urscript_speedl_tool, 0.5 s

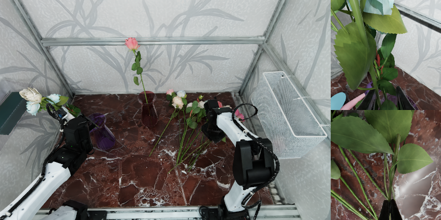R 229 795 459, 9 99 14, 56 7 -83, 3. L -375 604 452, -46 21 86, 79 -34 51, 30. Camera 882, 0 78 63, 100 0 0

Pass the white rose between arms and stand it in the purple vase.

speedl(in_tool([-0.031, -0.076, -0.079, 0.17, 0.13, -0.27]), a=5) # right
rq_move(255) # right
speedl(in_tool([-0.004, -0.005, -0.041, 0.00, 0.00, 0.00]), a=5) # left
rq_move(171) # left
